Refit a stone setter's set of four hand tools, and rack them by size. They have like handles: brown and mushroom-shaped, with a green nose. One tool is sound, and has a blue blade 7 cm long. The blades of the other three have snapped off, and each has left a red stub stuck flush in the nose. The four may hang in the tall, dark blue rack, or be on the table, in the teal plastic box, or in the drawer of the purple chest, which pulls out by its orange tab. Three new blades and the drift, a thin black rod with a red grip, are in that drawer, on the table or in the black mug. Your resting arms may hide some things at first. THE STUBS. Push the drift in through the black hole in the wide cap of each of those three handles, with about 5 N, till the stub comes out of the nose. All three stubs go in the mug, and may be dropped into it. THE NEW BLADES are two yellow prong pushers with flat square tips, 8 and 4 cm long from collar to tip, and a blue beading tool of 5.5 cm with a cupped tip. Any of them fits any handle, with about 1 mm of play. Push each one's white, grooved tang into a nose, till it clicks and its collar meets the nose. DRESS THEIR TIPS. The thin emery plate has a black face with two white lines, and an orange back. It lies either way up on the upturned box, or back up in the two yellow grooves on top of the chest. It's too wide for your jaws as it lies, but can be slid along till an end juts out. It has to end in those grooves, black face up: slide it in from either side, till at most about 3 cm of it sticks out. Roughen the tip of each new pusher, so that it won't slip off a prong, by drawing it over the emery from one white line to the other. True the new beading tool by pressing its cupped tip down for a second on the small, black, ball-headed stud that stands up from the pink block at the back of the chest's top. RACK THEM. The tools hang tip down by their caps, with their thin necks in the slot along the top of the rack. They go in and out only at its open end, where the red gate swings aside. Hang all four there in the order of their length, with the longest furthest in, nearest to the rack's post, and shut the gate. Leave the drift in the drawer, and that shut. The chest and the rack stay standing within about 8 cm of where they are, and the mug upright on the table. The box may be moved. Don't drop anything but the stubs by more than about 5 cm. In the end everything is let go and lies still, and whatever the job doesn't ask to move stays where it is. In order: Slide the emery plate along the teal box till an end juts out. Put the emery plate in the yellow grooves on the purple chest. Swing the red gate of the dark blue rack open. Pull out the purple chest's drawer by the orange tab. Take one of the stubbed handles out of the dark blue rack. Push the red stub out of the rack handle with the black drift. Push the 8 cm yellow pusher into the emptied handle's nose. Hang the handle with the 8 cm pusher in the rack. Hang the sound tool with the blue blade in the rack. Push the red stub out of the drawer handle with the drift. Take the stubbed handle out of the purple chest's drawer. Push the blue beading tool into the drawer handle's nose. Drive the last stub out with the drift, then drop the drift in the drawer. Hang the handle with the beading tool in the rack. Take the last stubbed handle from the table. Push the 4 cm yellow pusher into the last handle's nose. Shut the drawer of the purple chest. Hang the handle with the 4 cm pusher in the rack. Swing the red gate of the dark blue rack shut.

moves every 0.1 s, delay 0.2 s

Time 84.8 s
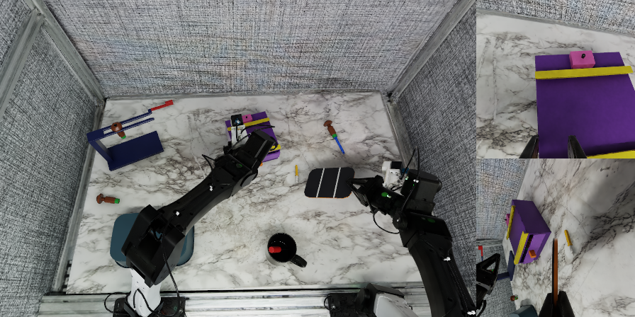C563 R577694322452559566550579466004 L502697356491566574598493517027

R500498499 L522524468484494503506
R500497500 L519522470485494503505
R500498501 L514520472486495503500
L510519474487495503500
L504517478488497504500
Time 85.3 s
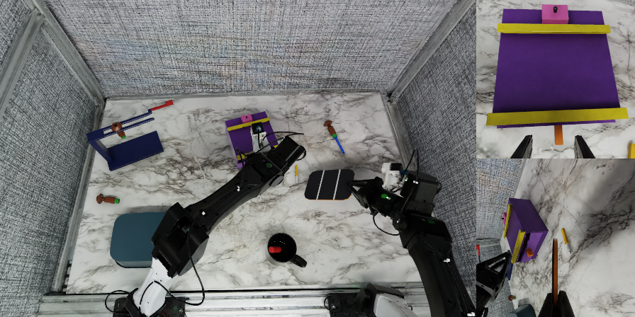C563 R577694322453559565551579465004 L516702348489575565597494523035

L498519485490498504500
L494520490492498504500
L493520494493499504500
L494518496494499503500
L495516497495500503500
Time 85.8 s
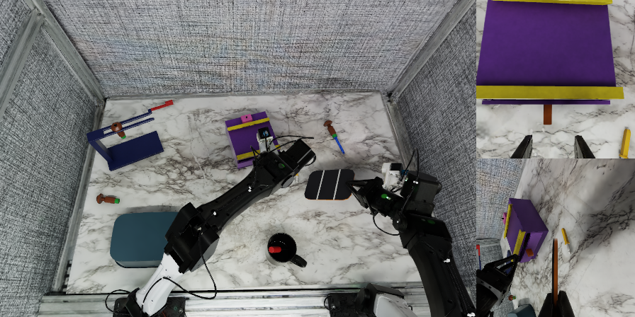C563 R577694322453559565551579465004 L519706345487580559596496527035

L496514497495500503500
L496514499496500502500
L495513499496500502500
L494510498496500502500
L493509498496500502500
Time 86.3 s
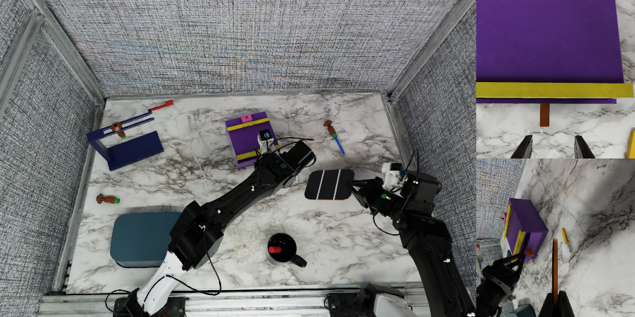C563 R577694322453559565551579465004 L519709345487581557596497527035

L494509498496500503500
L494508498497500503500
L494508497497500503500
L493506496497500503500
L493505496497500502500
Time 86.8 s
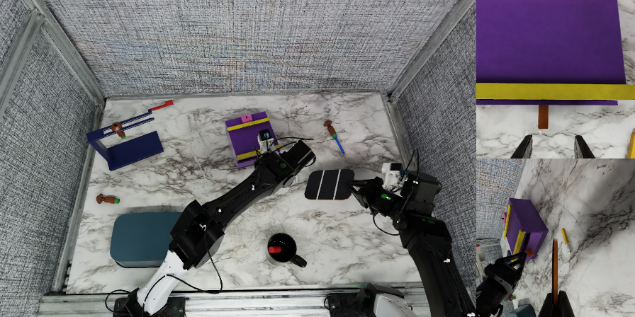C563 R577694322453559565551579465004 L519710346486581557596497527035

L495505497497500502500
L496504497
L498503497
L500502498
hold
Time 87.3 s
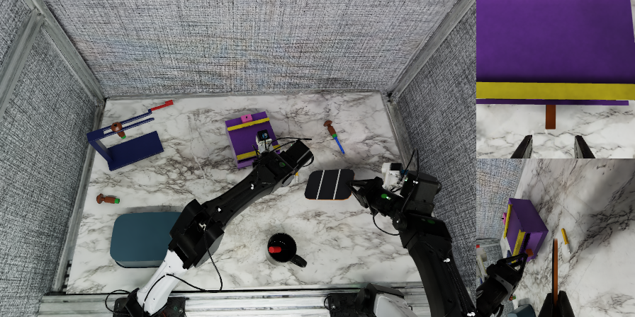C563 R577694322453559565551579466004 L518711345485582555596499527035

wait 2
L499506504
L498510507
L497513509
L498510509
L500507509
L502504510
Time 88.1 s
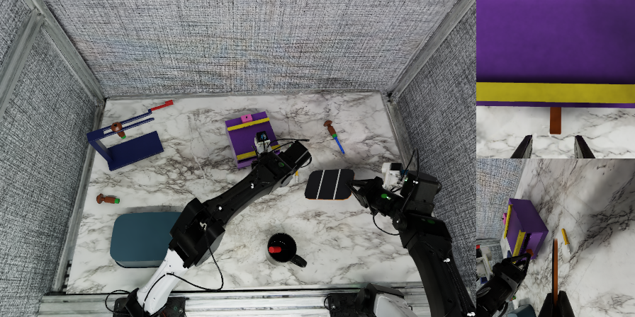C563 R577694322453559565550579465004 L516715346483583553596501528035

L502505510
L501506510
L500506510
L500505509
L501503507
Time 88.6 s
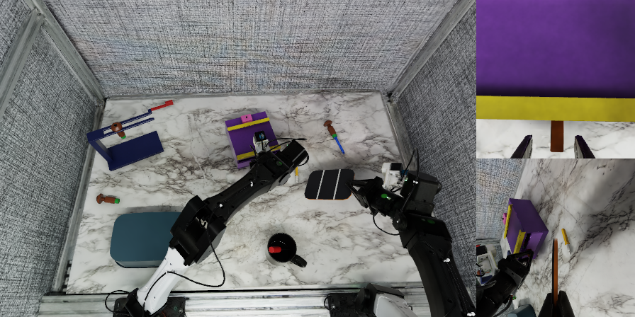C563 R577694322453559565550579465004 L516717348484583553596501528035

L502502506
L502500505
L502500504
L502500504
L502500504
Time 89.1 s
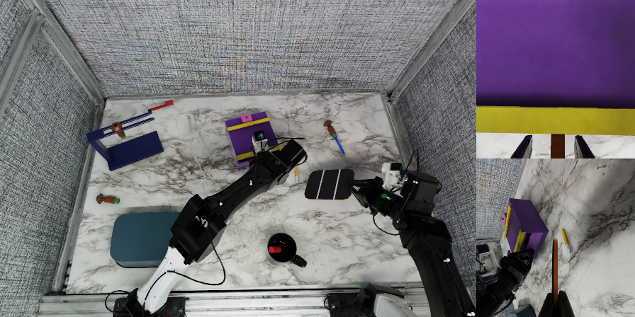C563 R577694322453559565550579465004 L515718349484583553596500528035

L502500504
L501500503
L501499502
L501498501
L501498501
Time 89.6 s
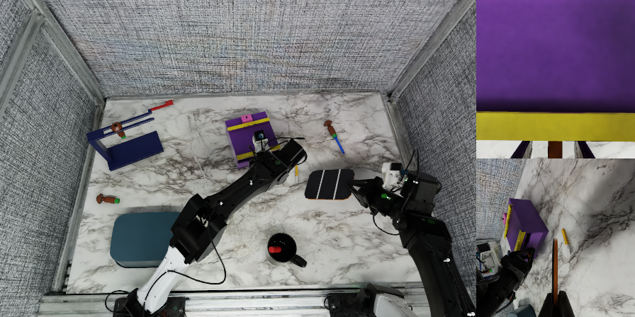C563 R577694322453559566550579466004 L516719349484583554596500527035

L501498501
L501498500
L501498500
L500498500
L501498500
L501498500
L500498500501500500465
L500498500501500500465
L500498500501500500486
L500498500501500500491
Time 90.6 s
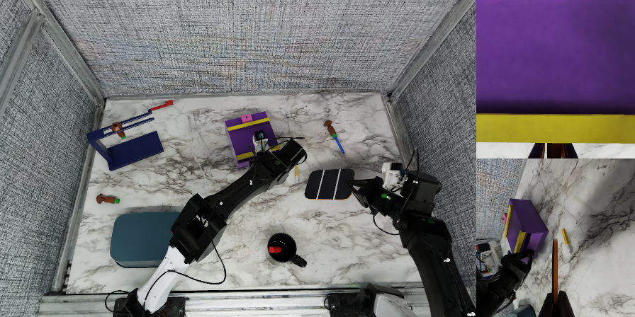C563 R577694322453559566550579466004 L516719350485583554596500527010

L500498500501500500491
L500498500500500500490
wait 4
L495498499501503500490
L491498498501506500490
L487498498501509500490
L484498498500511500490
L483498500499510500490
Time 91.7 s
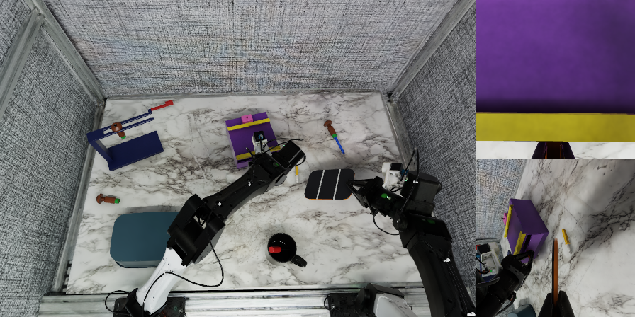C563 R577694322453559566550579466004 L515719349487582556597499523010

L483498501498510500490
L485498503498508500490
L485498503499508500490
L485498503499508500490
L484498504499508500490
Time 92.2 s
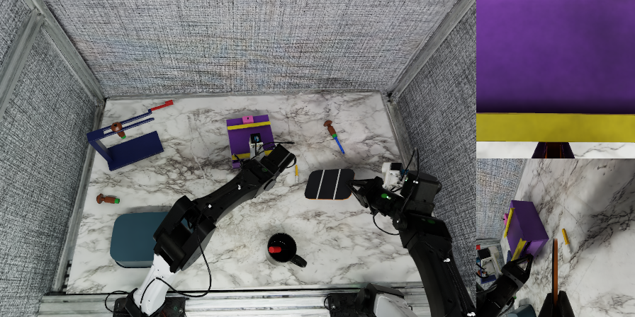C563 R577694322453559566550579466004 L511719347493582557599500512010

L486498504499506500490
L489498505499504500490
L491498505
L492498505
L492498505
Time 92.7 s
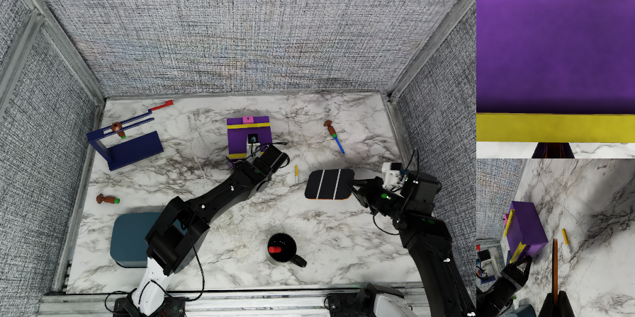C563 R577694322453559566550579466004 L509719347496582557600500507010

L492498505
L493498504
L494498504
L496498503
L497498503
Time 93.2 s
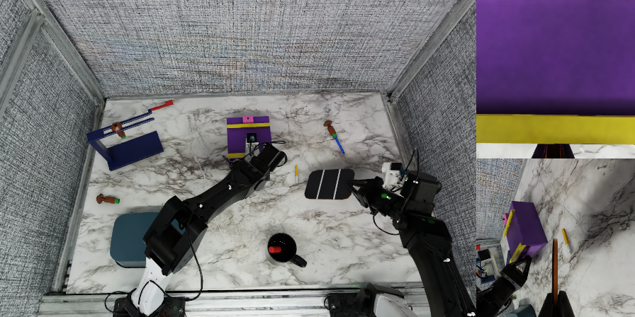C563 R577694322453559566550579466004 L508719347498583556600500504010

L498498503
L498498503
L498498503
L498498503
L498498502
L498498502
L498498502
L498498502
L498498502
L498498502
L500498498
L502498494501500500490
L502497491
L502497488
L503497475
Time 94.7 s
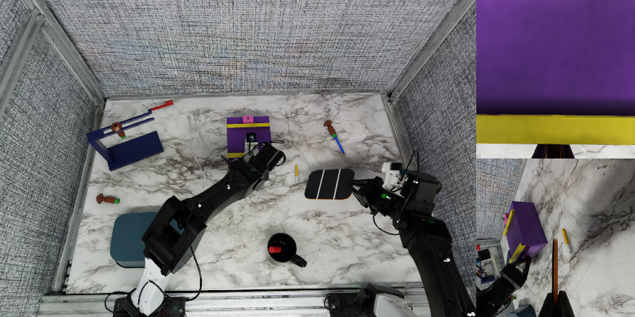C563 R577694322453559566550579466004 L507719347499583556600499503010

L504498463
L504498452
L505498449498498501490
L505498449
L505498450
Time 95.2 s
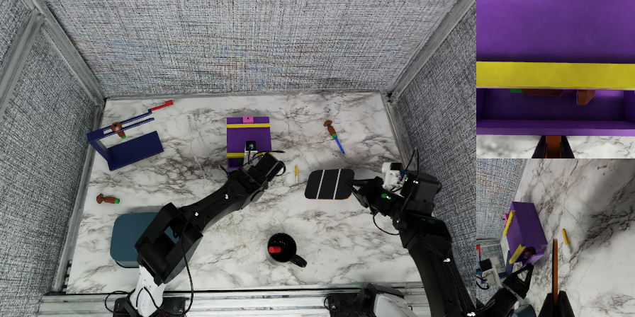C563 R577694322453559566550579466004 L507719338499582557600499502010

L505498459
L505498461
L505498463
L504498462
L503498466
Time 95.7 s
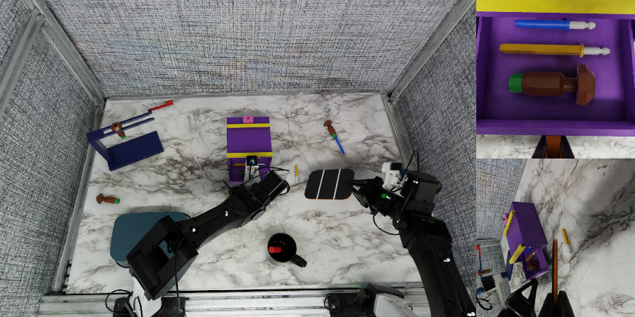C563 R577694322453559566550579466004 L507719327499582557600500502010

L504498469
L504498471
L504498473
L503498474
L503498474
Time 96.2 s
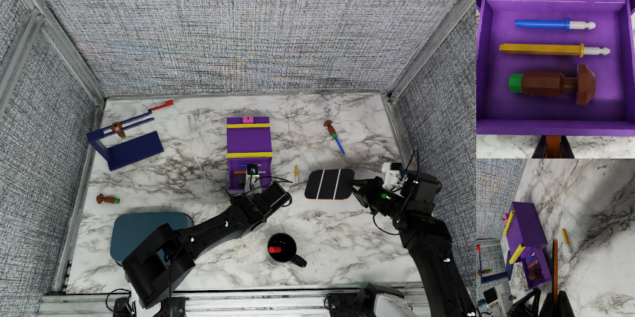C563 R577694322453559566550579466004 L508719321499582557600500503010

L503498473
L503498475
L503498479
L503497481
L503498482
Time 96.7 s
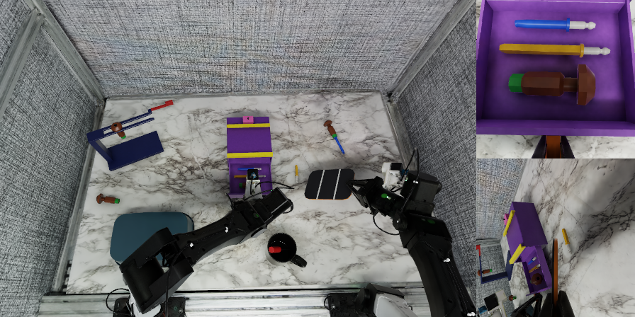C563 R577694322453559566550579466004 L508719317499582557600500503010

L503497482
L503497483
L501498486
L499498491
L499498495
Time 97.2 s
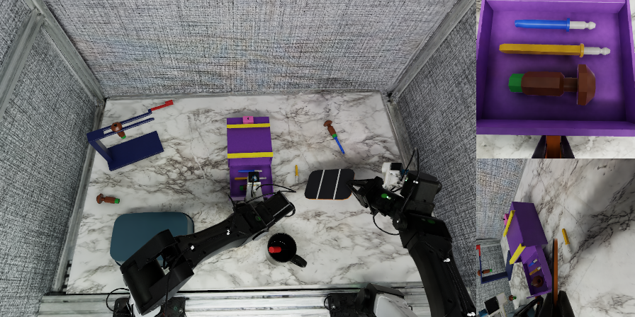C563 R577694322453559566550579466004 L509719315498582557600500504010

L499498498
hold
hold
hold
hold
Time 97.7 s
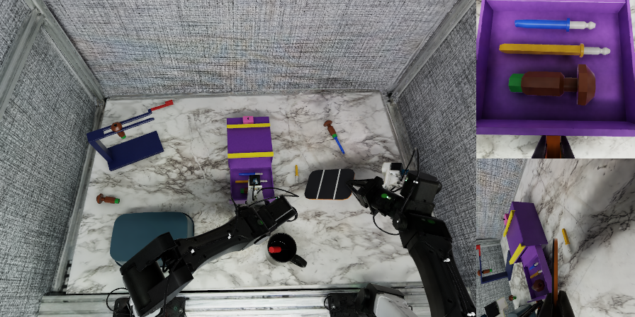C563 R577694322453559566550579466004 L509718313498583556600500504010

R497496514502499504497 L500499501500501500521
R495491528505498507497 L500499501500501500521
R493486540507497510497 L500500502500501500516
R494484533508497509497 L504506501
R491482535509496510497 L501499499499502501500
R489482538510495511497 L496487498501501501500
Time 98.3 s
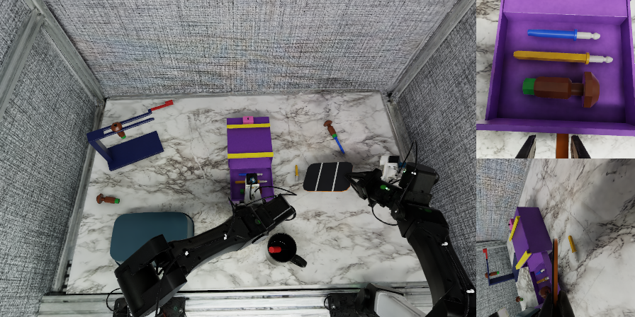C563 R577694331448554566545583467004 L507715313496582557600500507029

R488483544510494512497 L492475497502500502500
R490486533509495509497 L493475498
R489486532509495510497 L482478505505498503500
R487487534510493511497 L473486512507496504500
R485490541510492513497 L462490517509494506500
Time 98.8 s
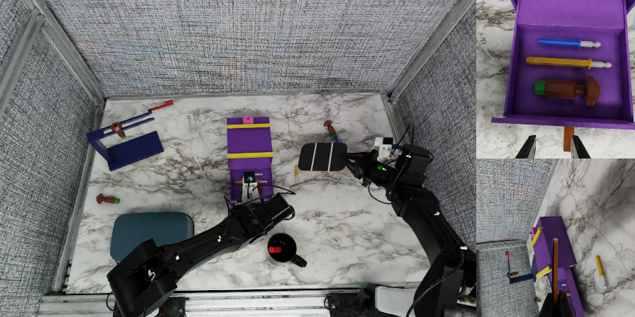C563 R574691344439542567535590475004 L505708313495580560600500508029

R487492532508493510497 L468495514507496506500
R485494528509492510497 L470494515508497505500
R484495528510490510497 L471491516510497505500
R482500533510488512497 L465490519511496506500
R485501523507491509497 L475492515509497505500
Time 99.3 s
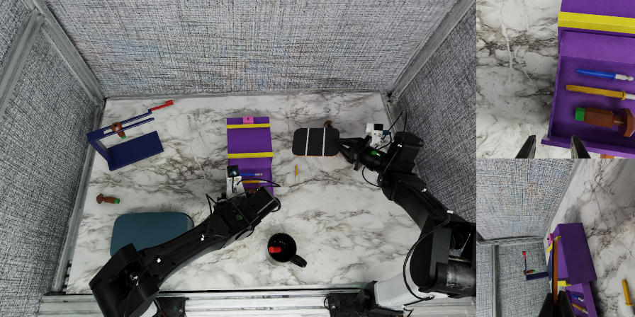C563 R570692358429528564524596485004 L491704319485574566598504518029

R484504518507490509497 L476491516509498504500
R482505516508488509497 L474491517510497505500
R480513521508486510497 L465490520511496505500
R484513513505489507497 L475492516509497504500
R482511505504493505497 L476492516510498505500
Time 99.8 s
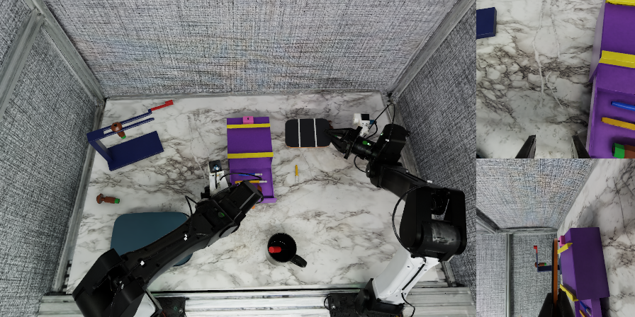C563 R565698368418515555513599493004 L477700325475565572596507527029

R480508501505495503497 L475492518511498505500
R477512503506496502497 L467492521512496506500
R481514503503497502497 L475493518509497504500
R489510501 L477491519510497504500
R497501502 L476492519511498504500
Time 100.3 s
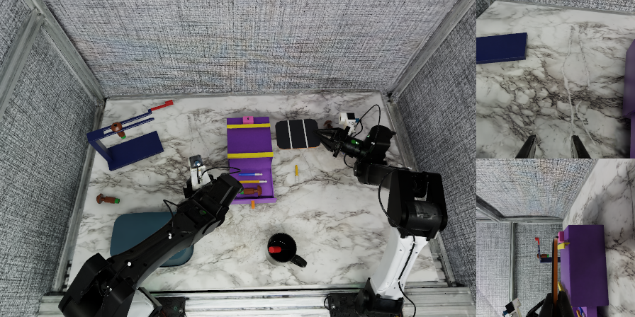C563 R558705370413509549509600496004 L463698330465555576593509536029

R499498502 L467493521513496505500
L476494517510498504500
L479492519512498504500
R499503501 L477491521513498504500
R499503501 L468495523513496505500
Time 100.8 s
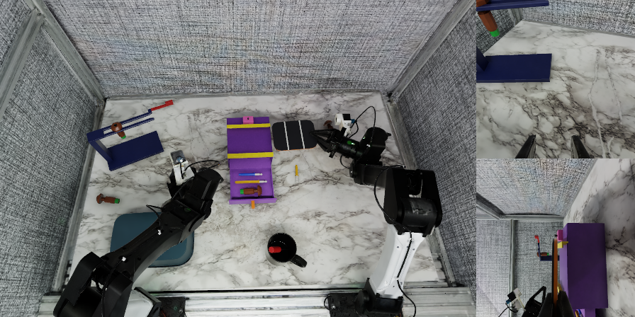C563 R557704370413508548508600498004 L452697336457544579590509543029

R499504500 L476497519510497504500
R499503500 L479499520510498505500
R500503500 L477500521511499505500
R500503500 L470503523512498506500
R501502500 L477502518510499504500
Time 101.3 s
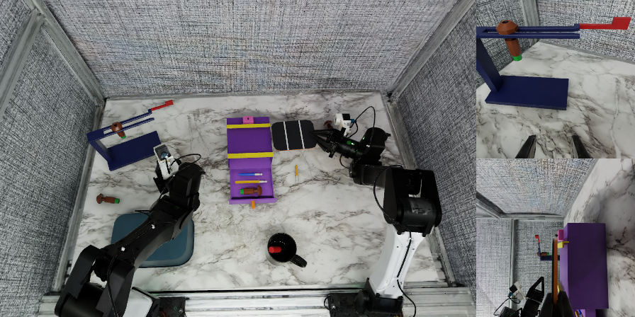C563 R557704370413508548508600499004 L439695342449532580585507552029

L481498519511500504500
L480496522513500504500
L472500524514499505500
L479501519510500505500
L481496520512501505500
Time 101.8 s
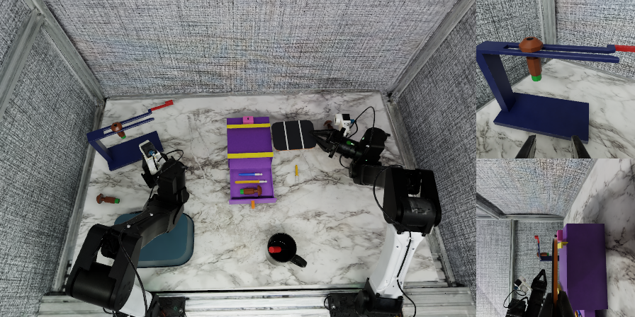C563 R557704370413508549508600498004 L424698348438520576578506562029

L483491521514502505500
L480494523514501505500
L480493521512501505500
L492489517510503504500
L498489517508505503500
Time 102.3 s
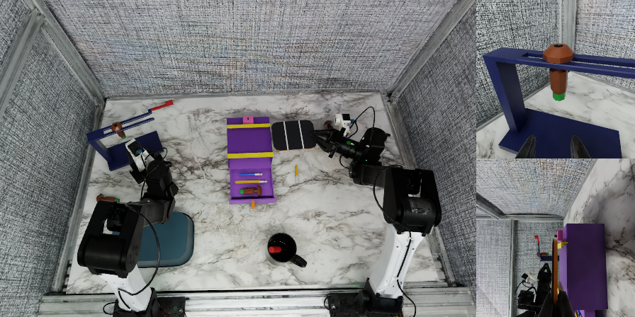C563 R557704370413508549508600498004 L412700353431510572573503569029

L500493517506506502500
L498498518504506502500
L498501516502506502500
L500502515502506503500
L501502515501506503500
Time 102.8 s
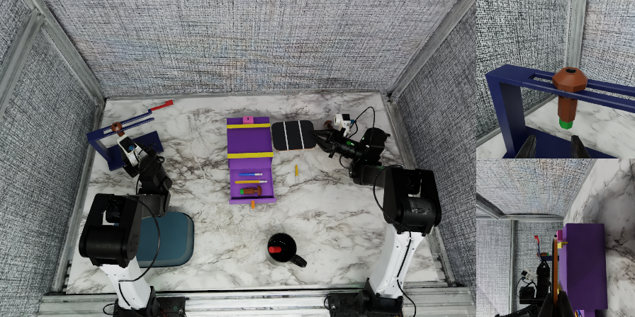C563 R557705370413508548508600498004 L408697357430504572572499570029

L502502515501506503500
L501502514501506502500
L503502512501506502500
L504504510500505502500
L506505509500506502500
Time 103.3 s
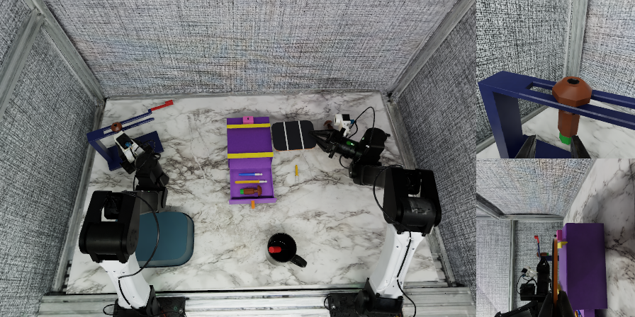C563 R557705370413508548508600498004 L405696359430502572572498570029

L507505509500506502500
L507505508500506502500
L507505508500505502500
L506503506500504502500
L504499504501503502500
